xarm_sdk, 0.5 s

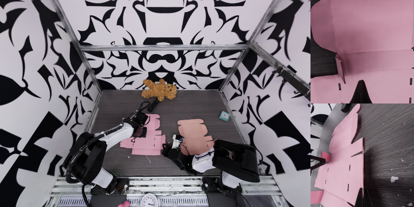R 218 -1 23, 72 46 -52, -3 -73 -69, 1. L 296 160 44, 30 -5 -95, -13 -99 1, 0. Camera -48 65 802, 62 -1 -78, -1 -100 0
right.set_servo_cartesian([217.9, -0.9, 23.2, -127.0, -30.6, -36.5])
right.set_gripper_position(10)
left.set_servo_cartesian([295.8, 159.5, 44.1, 179.6, -17.8, -7.3])
left.set_gripper_position(0)

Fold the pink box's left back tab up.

right.set_servo_cartesian([217.9, -0.9, 23.2, -127.0, -30.5, -36.4])
right.set_gripper_position(1)
left.set_servo_cartesian([318.3, 188.3, 41.9, 192.3, -20.8, -3.8])
